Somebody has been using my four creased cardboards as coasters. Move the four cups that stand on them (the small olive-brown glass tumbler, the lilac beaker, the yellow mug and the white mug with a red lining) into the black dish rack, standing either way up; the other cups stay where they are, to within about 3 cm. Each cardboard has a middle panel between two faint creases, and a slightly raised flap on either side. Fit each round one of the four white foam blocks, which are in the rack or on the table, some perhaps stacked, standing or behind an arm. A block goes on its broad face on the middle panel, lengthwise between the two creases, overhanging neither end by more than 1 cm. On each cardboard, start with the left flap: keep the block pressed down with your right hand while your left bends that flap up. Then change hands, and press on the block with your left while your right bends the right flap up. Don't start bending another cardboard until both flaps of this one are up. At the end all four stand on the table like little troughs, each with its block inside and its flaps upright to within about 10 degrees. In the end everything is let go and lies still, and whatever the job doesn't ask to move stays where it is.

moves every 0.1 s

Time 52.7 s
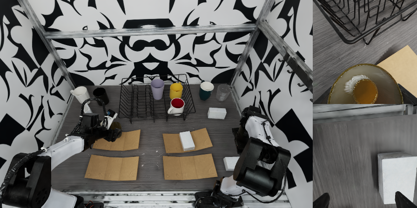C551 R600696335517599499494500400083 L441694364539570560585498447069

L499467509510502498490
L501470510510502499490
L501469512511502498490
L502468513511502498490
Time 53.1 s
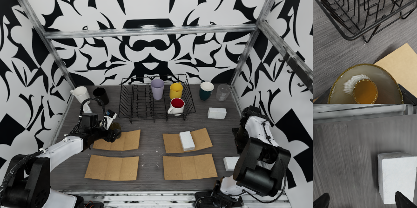C551 R600696335517599499494500400083 L440694363539570559584498446069

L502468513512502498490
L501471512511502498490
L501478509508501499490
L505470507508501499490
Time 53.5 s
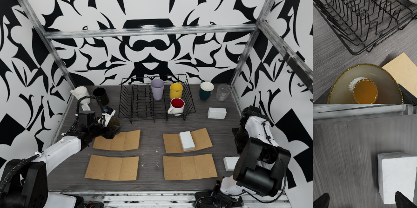C551 R600696335517599499494500400083 L441686366541565564584501445069

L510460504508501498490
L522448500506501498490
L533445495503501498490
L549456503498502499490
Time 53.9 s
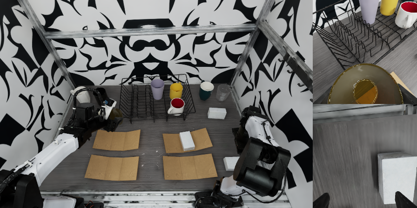C551 R600696335517599499494500400083 L449666368546555570581506442069

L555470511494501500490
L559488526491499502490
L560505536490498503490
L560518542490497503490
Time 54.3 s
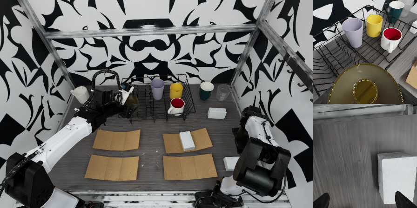C551 R600696335517599499494500400083 L471654378552553567577505436069

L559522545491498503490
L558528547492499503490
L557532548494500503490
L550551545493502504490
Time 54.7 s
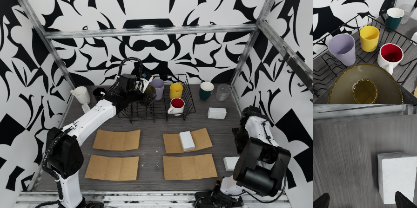C551 R600696335517599499494500400083 L491657396554554564575504434069

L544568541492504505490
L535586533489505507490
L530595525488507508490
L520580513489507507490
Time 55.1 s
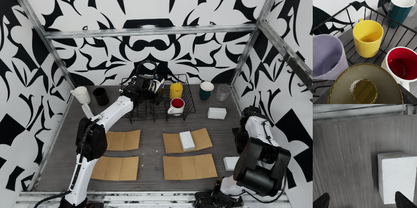C551 R600696335517599499494500400083 L503678408555560558571503430069

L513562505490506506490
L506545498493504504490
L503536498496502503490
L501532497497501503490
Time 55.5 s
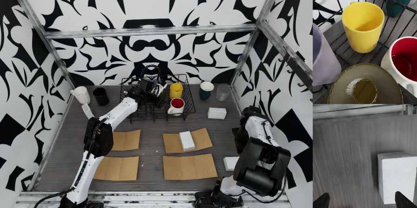C551 R600696335517599499494500400083 L506686410556564553568501426069

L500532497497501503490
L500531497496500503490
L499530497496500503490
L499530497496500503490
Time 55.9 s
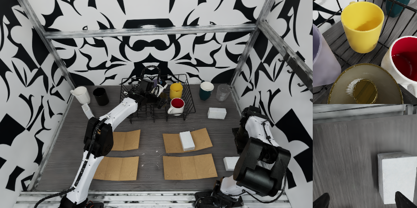C551 R600696335517599499494500400083 L506687410556563553567502426069

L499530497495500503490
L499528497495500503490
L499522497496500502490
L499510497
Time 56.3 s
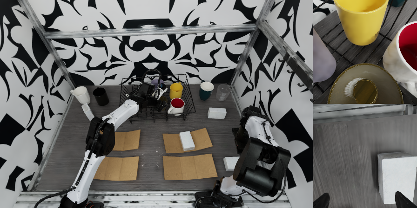C551 R600696335517599499494500400083 L506694409555566550567501426069

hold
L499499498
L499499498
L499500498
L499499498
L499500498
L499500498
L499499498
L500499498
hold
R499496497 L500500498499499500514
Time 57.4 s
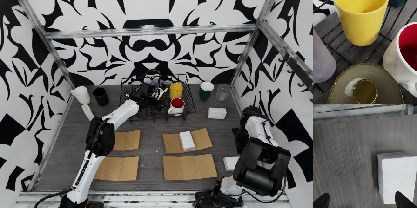C551 R600696335517599499494500400083 L506694409555566551567501426070

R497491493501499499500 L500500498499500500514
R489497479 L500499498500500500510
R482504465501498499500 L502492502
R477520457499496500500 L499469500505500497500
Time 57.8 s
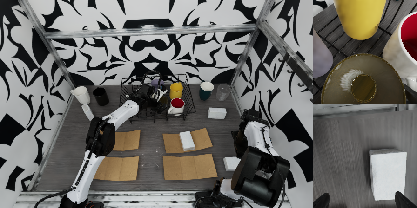C551 R596696328518598500495501400083 L505697408554569548567500426082

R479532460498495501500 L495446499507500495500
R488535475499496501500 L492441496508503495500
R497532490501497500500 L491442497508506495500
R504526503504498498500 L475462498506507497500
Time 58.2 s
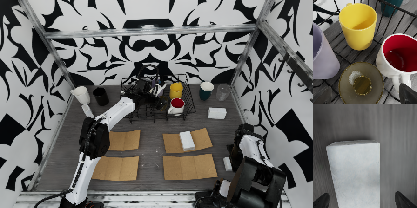C551 R592707317516599496497496400083 L503681406559563551565501424082

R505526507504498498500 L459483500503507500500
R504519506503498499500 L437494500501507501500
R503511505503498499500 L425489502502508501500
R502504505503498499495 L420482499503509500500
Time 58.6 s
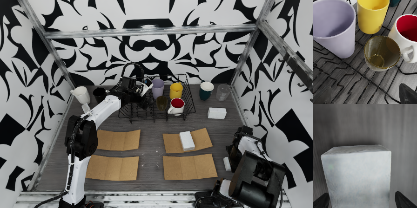C551 R593711319516599497497498400082 L483681405559566547562499422082

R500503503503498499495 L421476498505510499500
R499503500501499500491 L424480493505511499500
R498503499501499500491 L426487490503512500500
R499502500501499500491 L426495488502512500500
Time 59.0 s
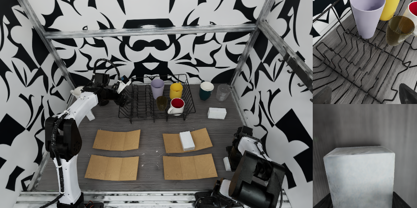C551 R593712319517599498498499400071 L458675406561564547560501420082

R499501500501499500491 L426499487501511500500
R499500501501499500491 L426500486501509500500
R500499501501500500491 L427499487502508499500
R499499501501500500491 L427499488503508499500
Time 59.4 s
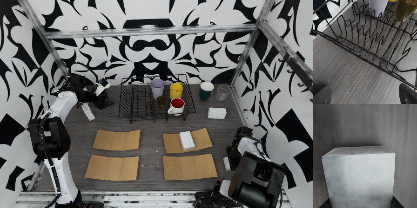C551 R593712319517598499498499400059 L427676402562565544557502418082

R499500500500500500491 L427503490503508499500
R499500500500500501491 L426515489500507499500
R499500500500500501491 L427527487497507498500
R499500500500500501495 L437531485495506498500
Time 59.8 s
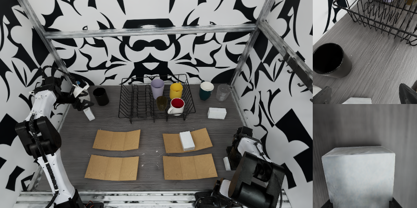C551 R593712319517598499499499400056 L400677401561565546556506418082

R499500500500500501495 L447528484495506498500
R499500500500500500495 L469522485495506497500
R500500500500500500506 L485516489496506496500
L499513491496505495500
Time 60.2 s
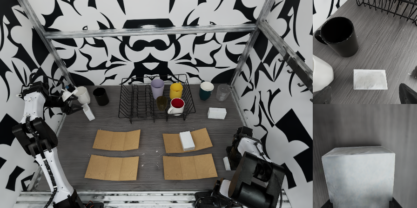C551 R593712319517599499499500400057 L387681399560567544555506417082

L504511493497504495500
L504510495498503495500
L503509497498502496500
L503510497498502496500
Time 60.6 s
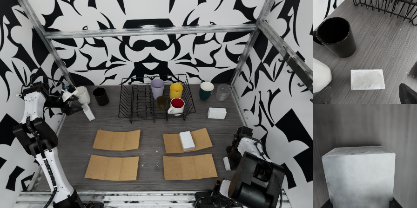C551 R593712319517599499499500400057 L387681398562566542553505415082

L502510497497501496500
L502509498498501496500
L501508499498500497500
L499503500
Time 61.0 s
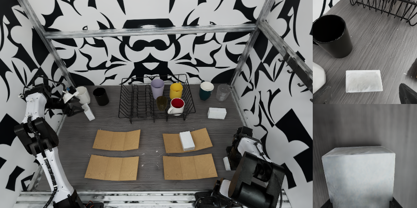C551 R593712319517599499499500400057 L388684397564565540552501415082

hold
L498499500
hold
hold
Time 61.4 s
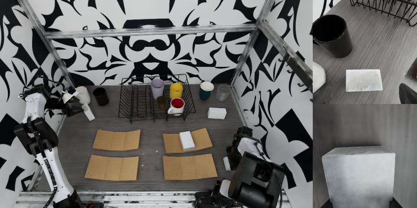C551 R593712319517599500499500400057 L388684397565565540552501415082

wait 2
R500491501501498499500
R500482502501496499500
R490471505502486498500
R481464508501477499500
R464458511500466499500
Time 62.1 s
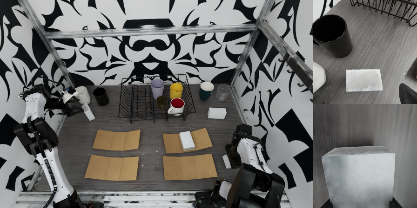C551 R590704321519598506513503401057 L388684397565565540552501415082

R453454510498459500500
R444460505497455500500
R442467500496454500500
R441484493495454500500
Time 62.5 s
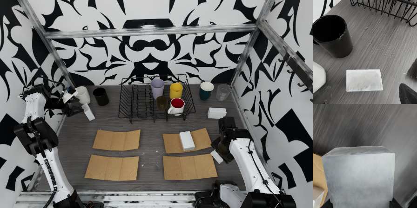C551 R572692325515598515559503419057 L388684397565565540552501415082

R443494491495455500500
R444507488497456499500
R443515487498456499500
R444525485498456499500
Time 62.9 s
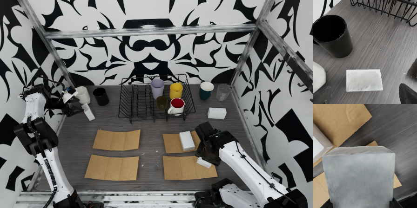C551 R553695320508598516591500459057 L388684397565565540552501415082

R445528488499458500500
R452526493500464501500
R458522497501470502500
R472516502502480503500
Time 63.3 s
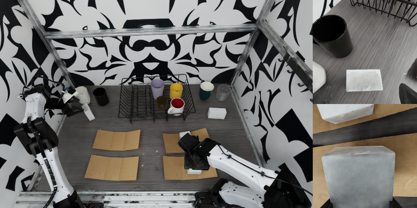C551 R540703315503599515600497497057 L388684397565565540552501415082

R483514504502488503500
R490509505502494502500
R493505504502497502500
R494502503502498502500
